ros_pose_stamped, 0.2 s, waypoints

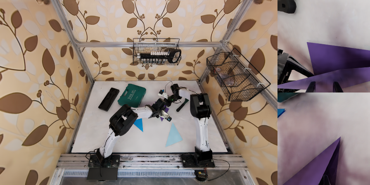R 440 -119 17, -3 71 -71, 83 -38 -41, 0. L 367 -110 44, 48 -46 -75, -53 53 -66, 22. Camera -120 70 883, 63 1 -78, 0 -100 -1
right_pose: {position: {x: 0.4403, y: -0.1188, z: 0.0169}, orientation: {x: -0.814, y: -0.438, z: -0.168, w: 0.343}}
right_gripper: {position: 0.0000}
left_pose: {position: {x: 0.3672, y: -0.1100, z: 0.0435}, orientation: {x: -0.362, y: 0.862, z: -0.325, w: 0.142}}
left_gripper: {position: 0.0220}

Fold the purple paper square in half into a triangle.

right_pose: {position: {x: 0.4474, y: -0.1479, z: 0.0375}, orientation: {x: -0.814, y: -0.441, z: -0.146, w: 0.348}}
left_pose: {position: {x: 0.3775, y: -0.1305, z: 0.0304}, orientation: {x: -0.369, y: 0.850, z: -0.344, w: 0.151}}
